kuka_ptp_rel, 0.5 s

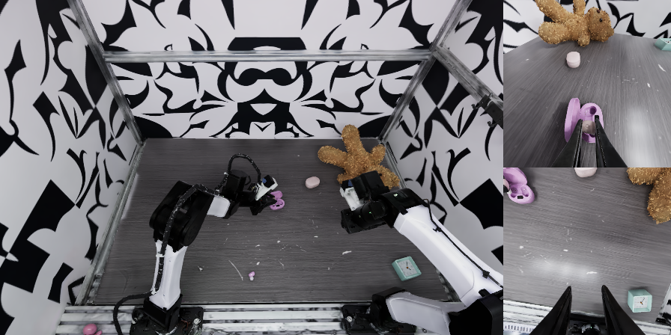R joints 17 68 57 -61 3 3, 240 -242 152, 28 4 -96, 22 -98 2, 40. L joints -28 121 61 25 41 23, 389 -19 47, 24 -86 -46, -96 -29 4, 19. Camera -115 73 879, 62 -1 -78, -1 -100 1

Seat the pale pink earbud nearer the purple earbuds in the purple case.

R: GRIP(39.9)
L: PTP_REL {A1 -0.10, A2 1.88, A3 -0.36, A4 2.27, A5 -0.05, A6 -0.09}
L: GRIP(16.8)
